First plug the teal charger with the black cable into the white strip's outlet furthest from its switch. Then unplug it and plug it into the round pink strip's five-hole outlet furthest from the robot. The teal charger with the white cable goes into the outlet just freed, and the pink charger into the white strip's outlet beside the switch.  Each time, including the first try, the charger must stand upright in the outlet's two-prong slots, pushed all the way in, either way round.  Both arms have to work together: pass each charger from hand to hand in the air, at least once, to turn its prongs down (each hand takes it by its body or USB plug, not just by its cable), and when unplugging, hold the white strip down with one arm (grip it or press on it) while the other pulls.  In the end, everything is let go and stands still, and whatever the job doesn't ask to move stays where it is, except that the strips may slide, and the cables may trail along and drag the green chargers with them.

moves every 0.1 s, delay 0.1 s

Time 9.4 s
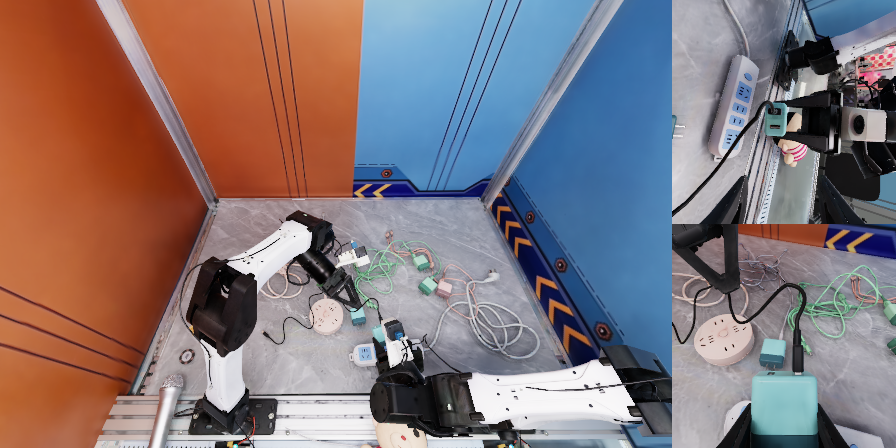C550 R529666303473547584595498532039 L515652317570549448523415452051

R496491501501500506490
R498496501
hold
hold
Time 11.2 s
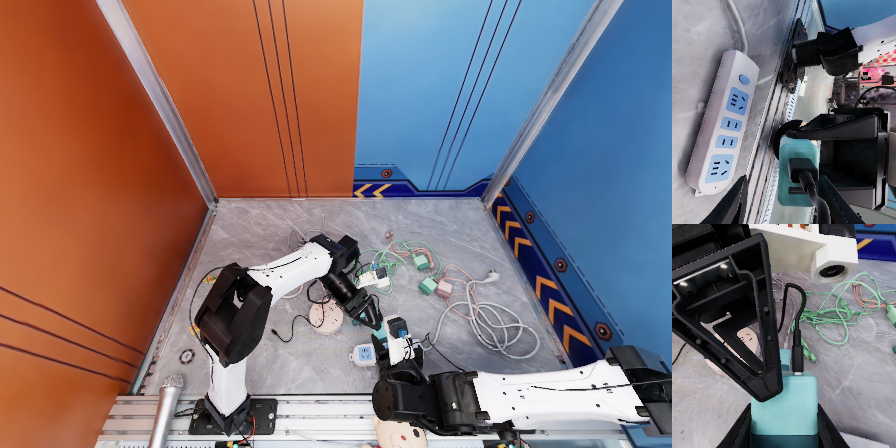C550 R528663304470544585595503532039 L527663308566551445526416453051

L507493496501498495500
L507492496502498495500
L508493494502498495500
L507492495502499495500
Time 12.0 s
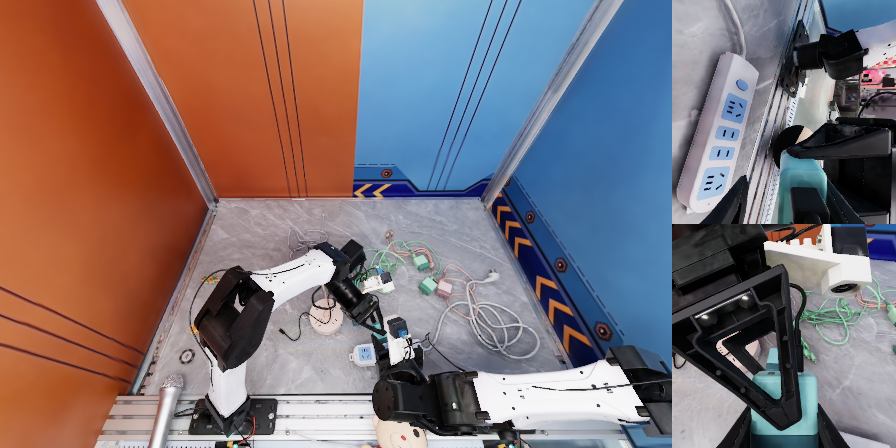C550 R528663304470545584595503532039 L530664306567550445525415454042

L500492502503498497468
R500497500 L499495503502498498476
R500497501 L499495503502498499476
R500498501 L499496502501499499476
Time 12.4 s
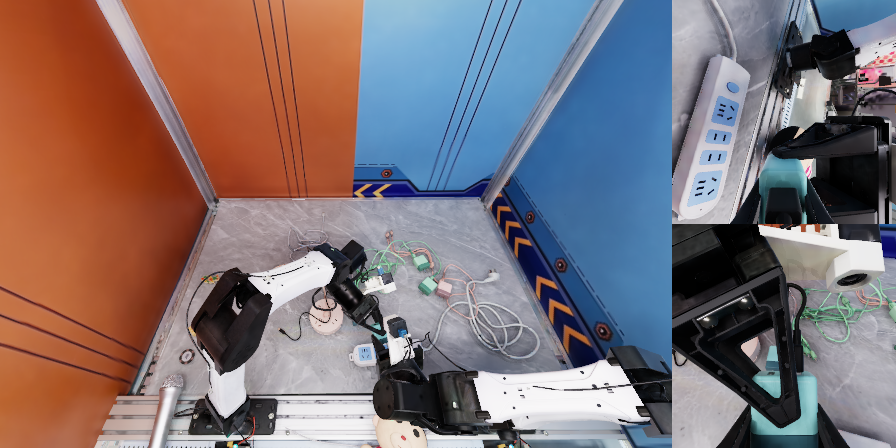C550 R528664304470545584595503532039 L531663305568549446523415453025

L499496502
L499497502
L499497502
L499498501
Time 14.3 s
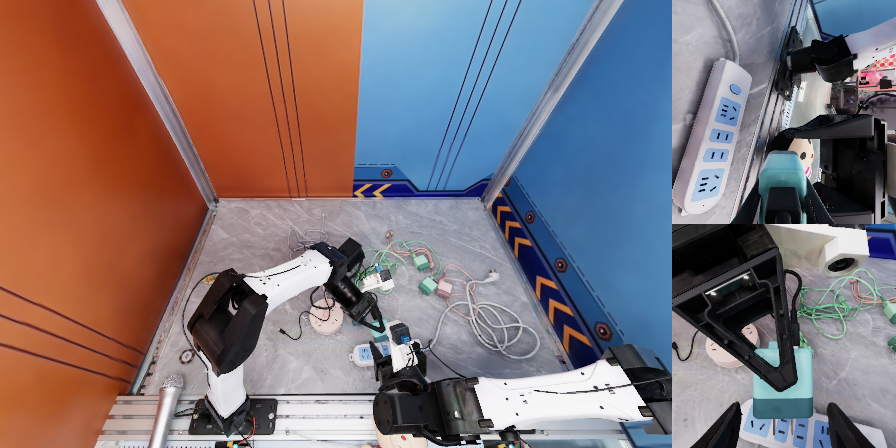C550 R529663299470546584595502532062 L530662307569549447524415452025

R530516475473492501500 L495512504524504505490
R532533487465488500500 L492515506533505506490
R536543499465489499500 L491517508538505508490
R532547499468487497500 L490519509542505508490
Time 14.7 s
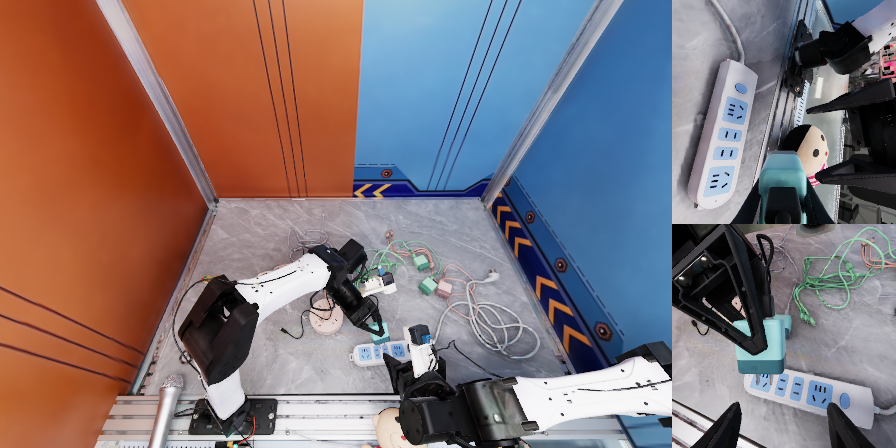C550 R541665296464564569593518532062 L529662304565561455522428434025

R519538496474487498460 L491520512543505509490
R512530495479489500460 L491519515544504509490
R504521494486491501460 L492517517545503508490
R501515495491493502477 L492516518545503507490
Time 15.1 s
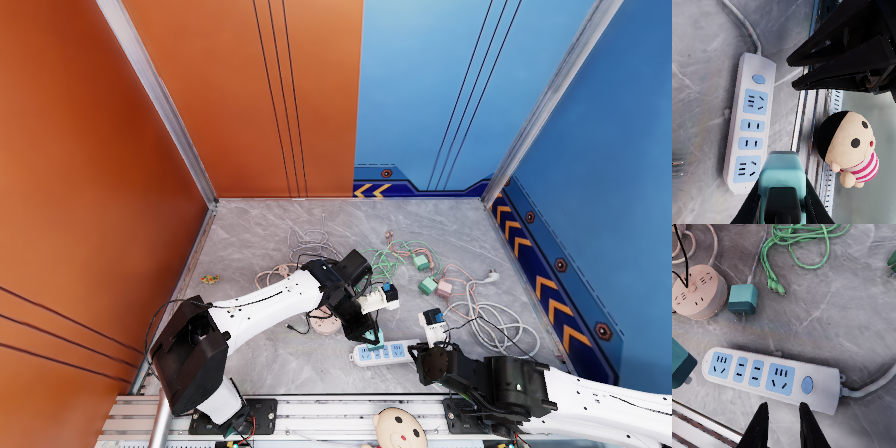C550 R549673299465576556593522528016 L526666301558576472520453414025

R497509494494494503490 L494513518541503506490
R495506494496494503500 L498510519538502504490
R494505495497495503500 L500514519530500502490
R494505495497495503500 L501518517523499501490
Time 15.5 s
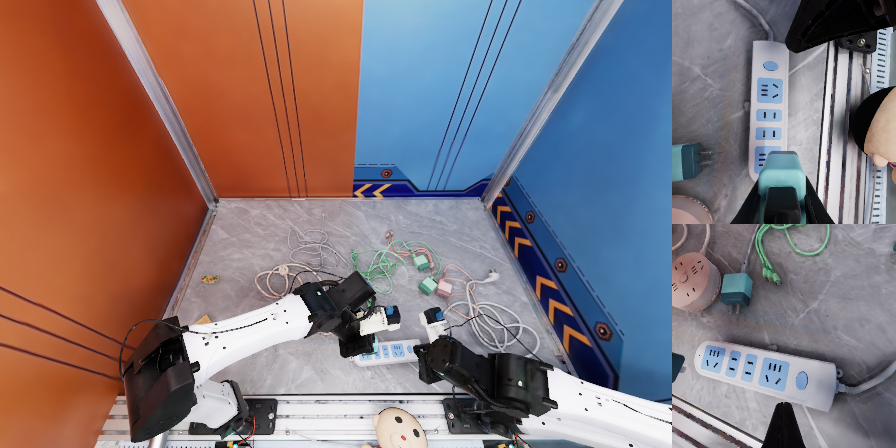C550 R550674299464578551593524529000 L524670298552585493513484402025

R495505496497496502500 L501517517516498501490
R495505496498496502500 L502514517511497501490
R495503497498497502500 L504506517509497500490
R496501498499498502500 L504504516508497499490
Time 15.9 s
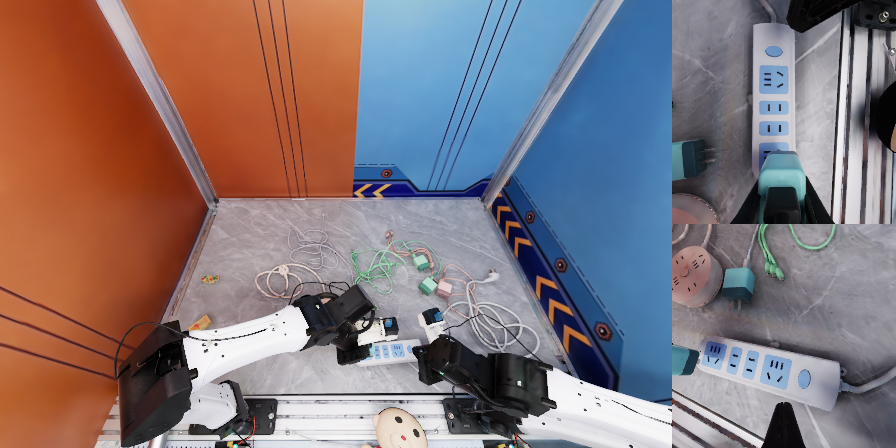C550 R550676298463579549592525530000 L522675297550587499511493401025

R497500499 L504504515508497500490
L503504515508497500490
L503504515508497500490
L503504515507497500490
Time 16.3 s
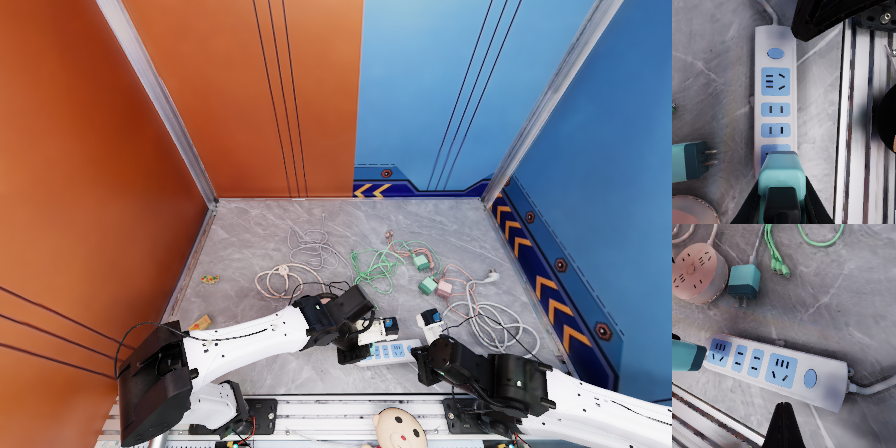C550 R549676298460578548591527532000 L523675298551586500511494401025

L502503512506497500490
L501503509504498501490
L500503506502499501490
L500503503
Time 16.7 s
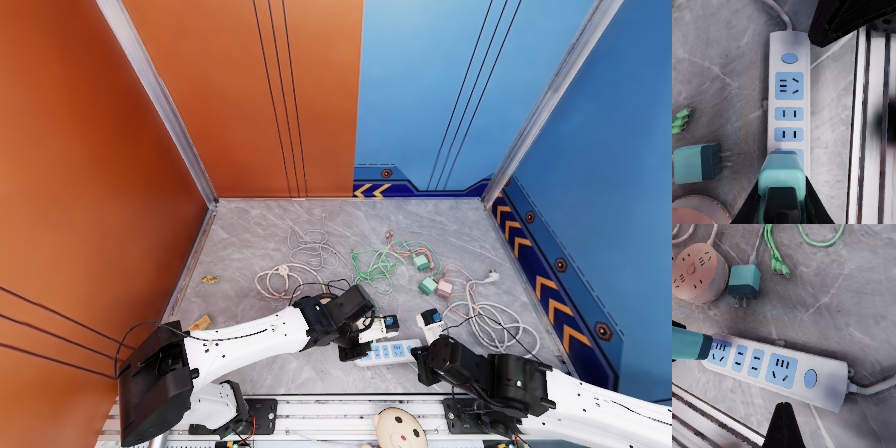C550 R549676298460578548591527532000 L523675301551586506513499401025

L500502501
hold
hold
hold
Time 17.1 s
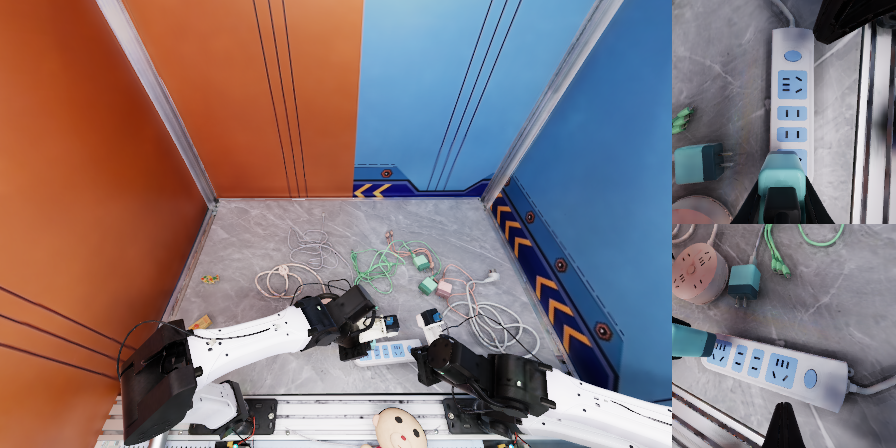C550 R549676298460578548591527532000 L523676301550586507513500401025

L499505498500501501490
L498510498500502502490
L498511498
L498511499
L499509499
L500507500
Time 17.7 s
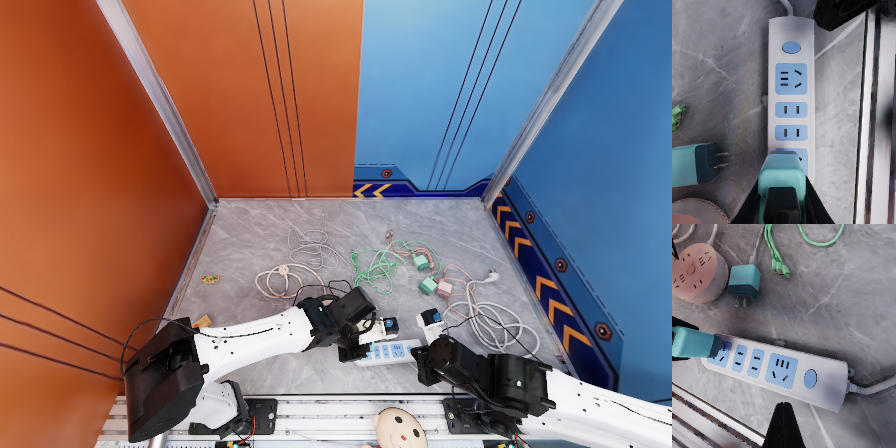C550 R549676298460578548591527532000 L523679301549587506512500401025

L500508500
L500509500
L499510499
L499510499
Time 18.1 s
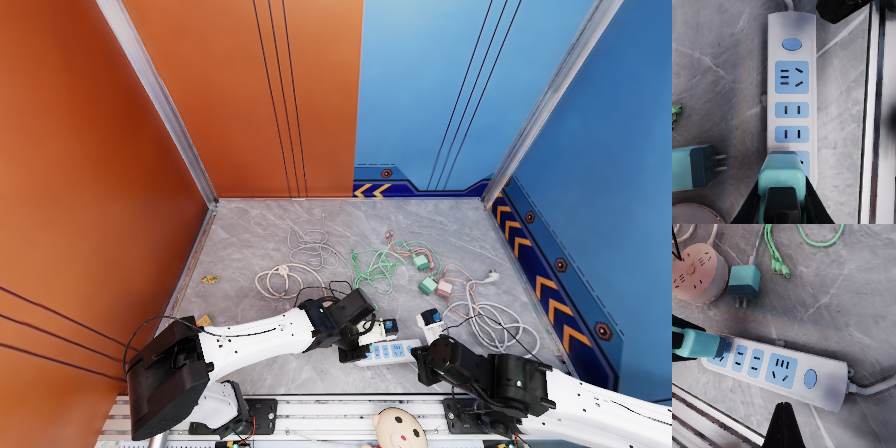C550 R549676298460578548591527532000 L523681301549587506512500401025

L498511499499500501490
L498512499
L493515496498500504490
L488520493497500507490
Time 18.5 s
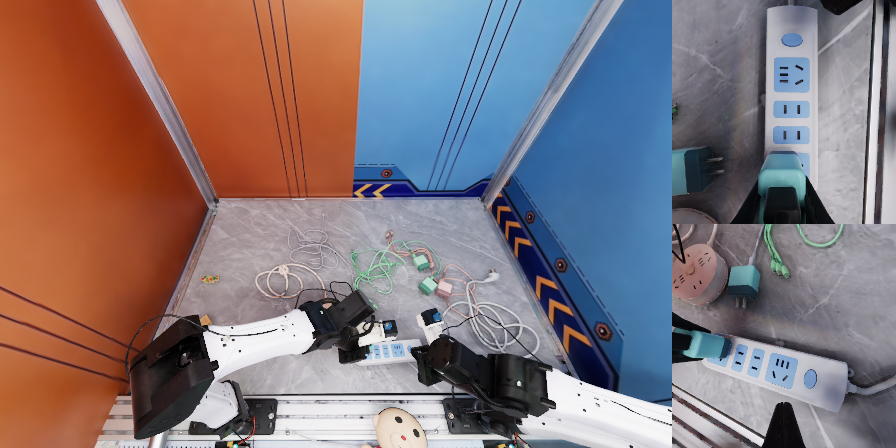C550 R549676298461578548591526532000 L523682301550587506512500401025

L484524491496500509490
L480528490495500511490
L477531489494499513490
L474533487493499514490
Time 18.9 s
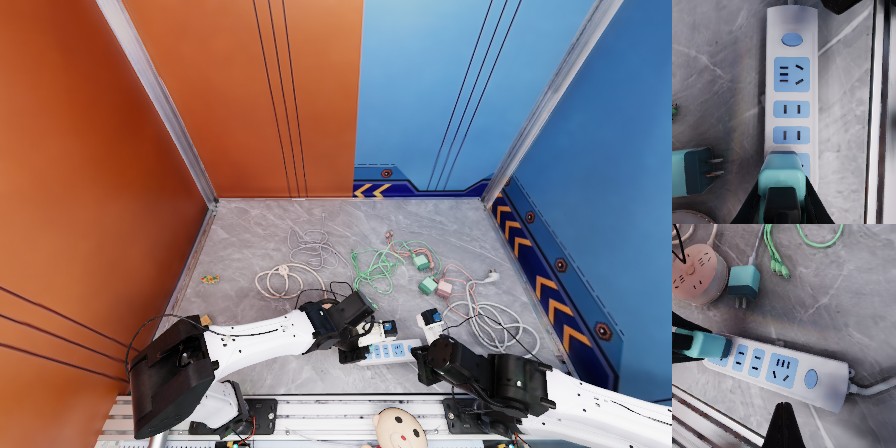C550 R549676298461578548591526532000 L523683301550587506511500401025

L471536485493499516490
L469535485493499517490
L468535484492499517490
L466537482492499518490
L464539481491499519490
L462541480491499520490
L460543480490499521490
L459544479490499521490
L458544479490499522490
L457545478490499522490
L457545478490499522490
L457545478490499522490
L457545478490499522490
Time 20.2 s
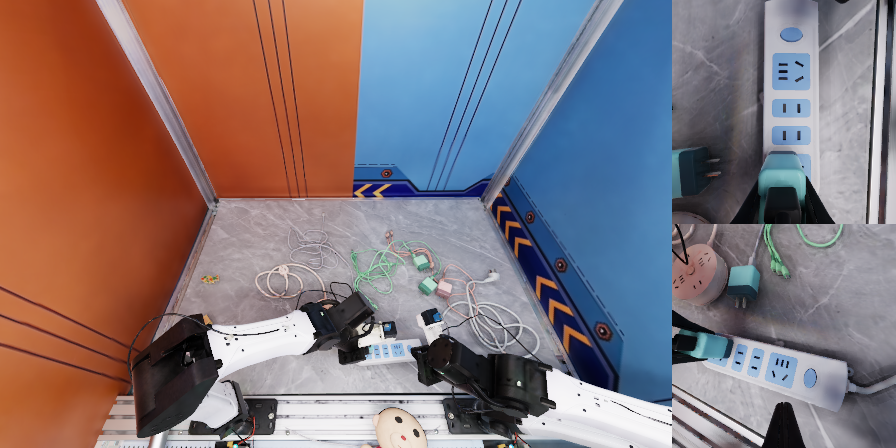C550 R549676298461578548591527531000 L523684301549587506511500401025

L458545478490499523490
L457545478489499523490
L457545478489499523490
L458545478490499523490
L458545478490499523490
R492507503497495502500 L466536482492499518490
R484513505494491504500 L475526487494500513490
R475518507492486507500 L483517491496500509490
R465516504492481510500 L491508495498500504490
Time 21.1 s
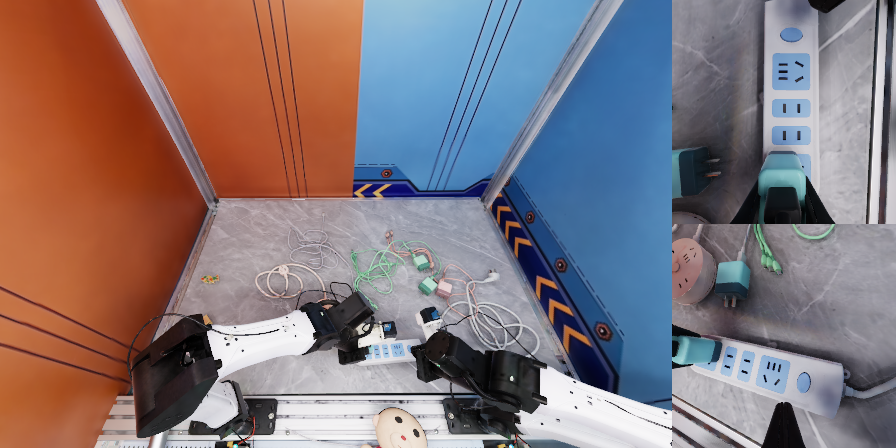C550 R550680300463581545592526530000 L523684301549587506511500401025

R458512504493478514500 L500499499500500500490
R455508504494476516500 L508490503502500496490
R461503504497481515500 L507490503502500496518
R469501501500485513500 L506491503502500497518
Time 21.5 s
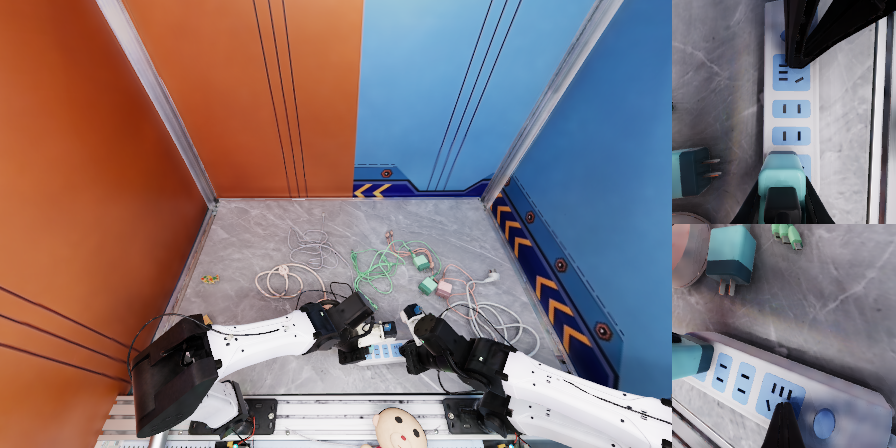C550 R541688303452582531585536538000 L523684301549587506511500401026

R484504494499489506500 L506492503501500497516
R493507491498492502500 L505492502
R504514486495494497500 L504493502
R511521482492495494500 L504493501
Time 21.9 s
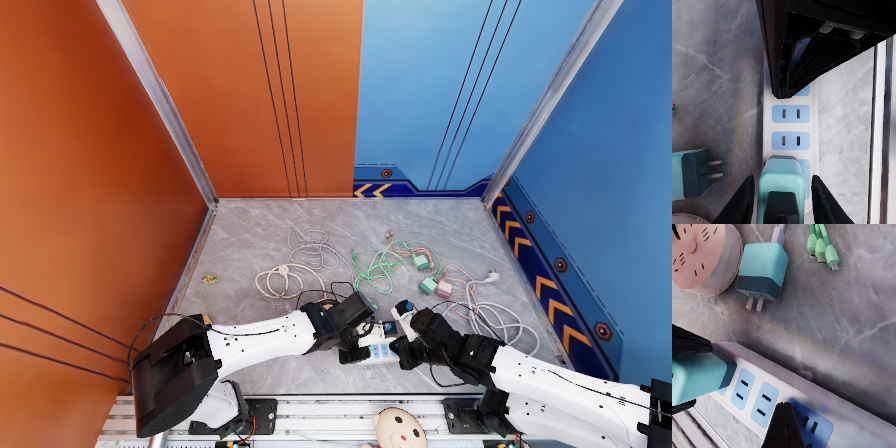C550 R538688304447579529582539543000 L523684301550586506511501401042

R522530475489496489500 L504494501
R532539468485496484500 L503494501
R537543464483497481500 L503494501
R537541465483497482500 L502495501501500499460
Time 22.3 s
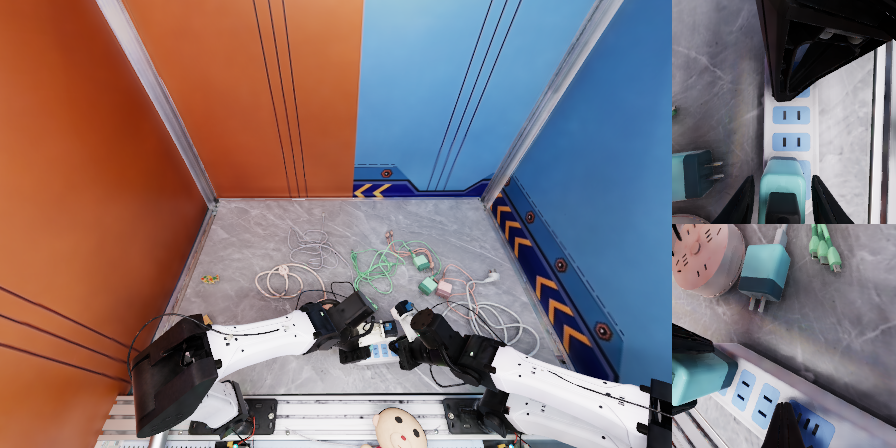C550 R537688304446579530581539543000 L523683301550586507511501401042

R535540465484497482500 L502495501500500499460
R535540465484497482500 L501496500500500499476
R535540465484497482500 L501497500500500499476
R535540465484497482500 L509487503502500495476
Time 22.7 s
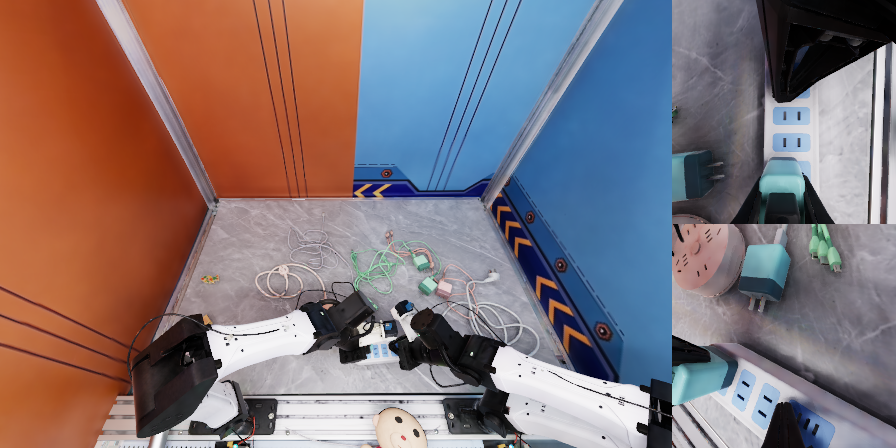C550 R537688304446579530581539543000 L524683301550586507511501401025

R535540465484497482500 L516477506504501491490
R535540465484497482500 L521467508505501487490
R535540465484497482500 L526457510507501484490
R535540465484497482500 L527450511507501483490
R535540465484497482500 L528443511508502482490
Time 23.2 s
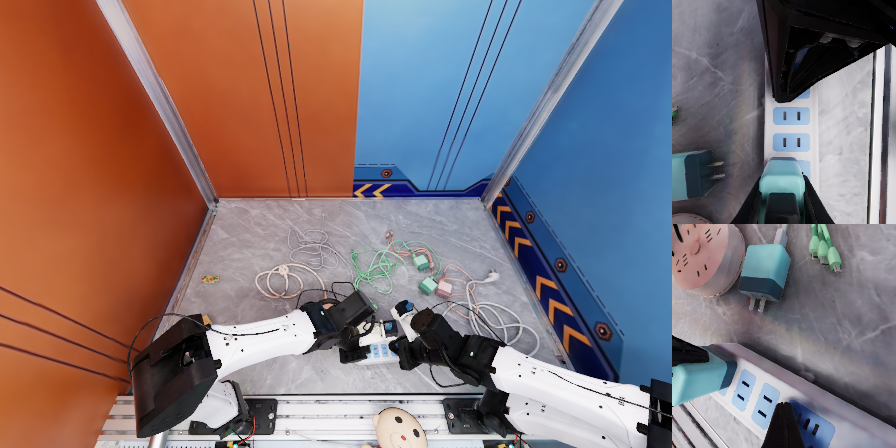C550 R537688304446579530581539543000 L524683301550586506511501401025

R536540465483497482500 L526440510507502483490
R535540465483497482500 L523441508507501484490
R535540465483497482500 L509464502502501493490
R535540465483497482500 L491496493496500505490
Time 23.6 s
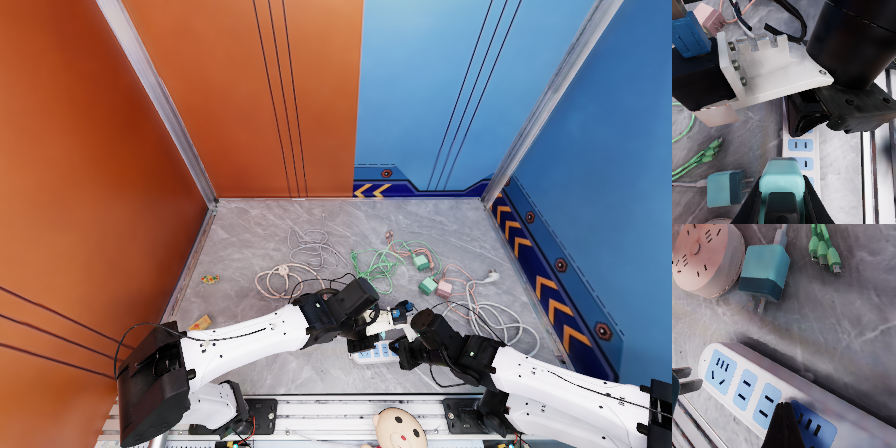C550 R538688304446579530581539543000 L531664306563576514512508401025

R535540465483497482500 L486511491494500509490
R535540465483497482500 L485514490494500509490
R535540465483497482500 L487513492495500508490
R535540465483497482500 L488512493495500508490
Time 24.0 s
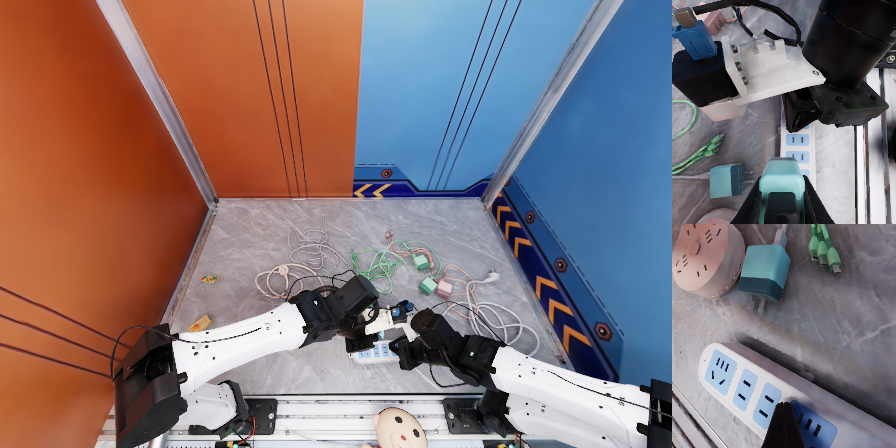C550 R538688304446579530581539543000 L528666304559580511511505401025

R535540465483497482500 L488511493495500508490
R535540465483497482500 L488512494496500508490
R535540465483497482500 L489513494496500508490
R535540465483497482500 L491512495497500507490
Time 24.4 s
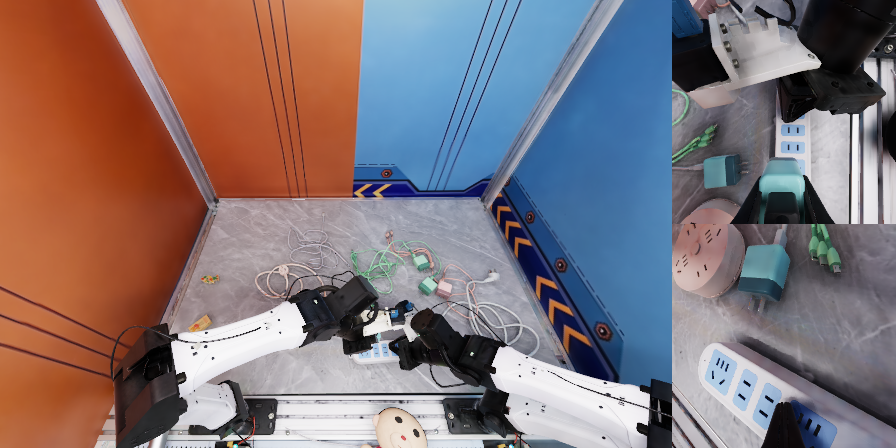C550 R538688304446579530581539543000 L526666303556583509511503401025

R535540465484497482500 L493510497497500506490
R535540465483497482500 L494510498498500505490
R535540465483497482500 L495510498498500504490
R535540465483497482500 L495511498498500504490
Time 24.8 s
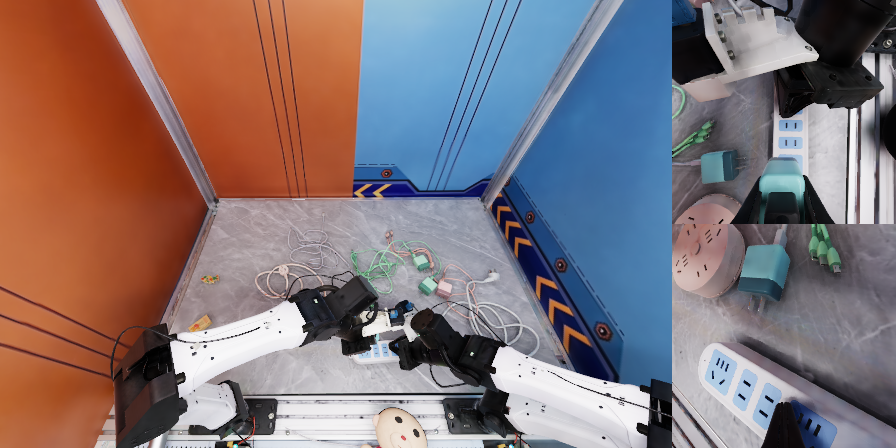C550 R538688304446579530581539543000 L525666302554584508511502401025

R535540465483497482500 L495510498498500504490
R535540465483497482500 L496509498499500503490
R535540465483497482500 L497506499
R535540465483497482500 L498504499
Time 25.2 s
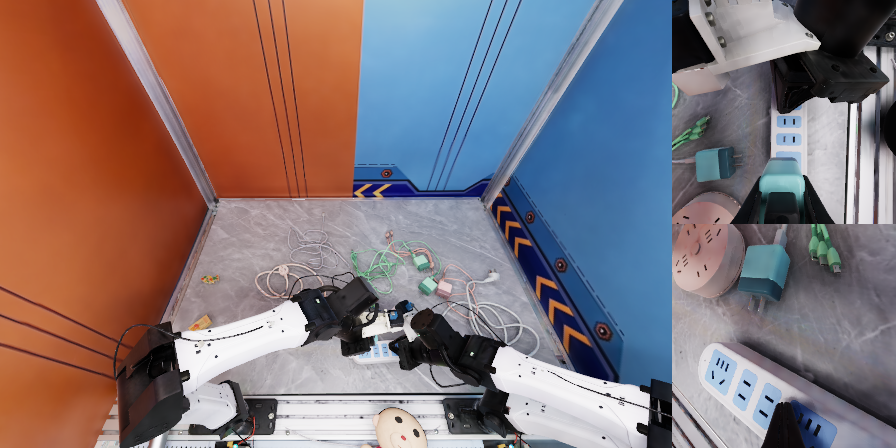C550 R538688304446579530581539543000 L525668302552585507511501401025

R535540465483497482500 L498503499
R535540465483497482500 L498503499
R535540465483497482500 L498503499
R535540465483497482500 L498503499
R535540465483497482500
R535540465483497482500
